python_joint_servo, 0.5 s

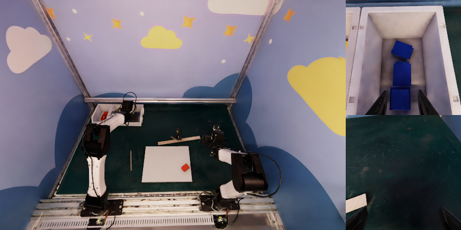R joints -1 84 29 18 8 8, 368 -337 60, 77 -16 -62, -22 -98 -2, 97. L joints -10 126 95 -19 -5 -6, 561 218 68, 63 -2 -77, -4 -100 -1, 43. Camera -156 -26 891, 67 -5 -74, -4 -100 3
right.servo_j([-0.019, 1.472, 0.506, 0.318, 0.143, 0.135])
right.gripper.move(0.097)
left.servo_j([-0.170, 2.208, 1.665, -0.334, -0.081, -0.102])
left.gripper.move(0.043)

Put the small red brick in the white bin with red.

left.servo_j([-0.211, 2.086, 1.786, -0.591, -0.078, -0.085])
left.gripper.move(0.068)
